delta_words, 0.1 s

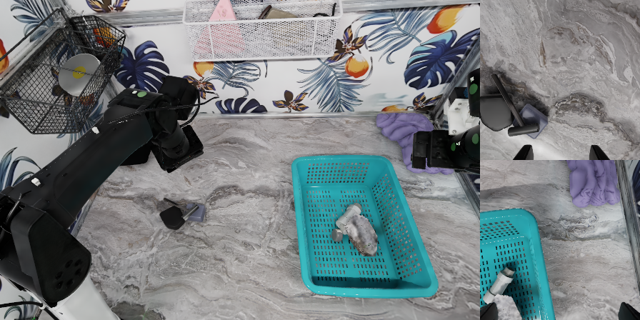R 359 440 325, 17 87 47, 97 -6 -24, 89. L -183 501 411, -6 94 33, 86 -12 49, 41. Camera 692, -7 78 62, 100 9 0

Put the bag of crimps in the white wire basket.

R left 30 down 32 near 16 tipnear 10 ccw 1 tipleft 1 close 1 L left 14 down 27 near 16 tipnear 8 ccw 7 tipright 2 close 1
